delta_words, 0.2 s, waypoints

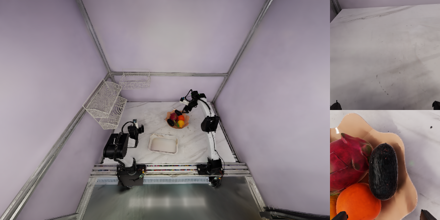R 209 761 644, -52 85 13, 46 15 88, 74. L -263 830 495, -14 42 90, 99 8 11, 93. Camera 890, 1 77 64, 100 -2 0

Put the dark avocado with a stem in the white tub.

R left 3 down 5 away 2 cw 1 tipright 1 close 21 L right 0
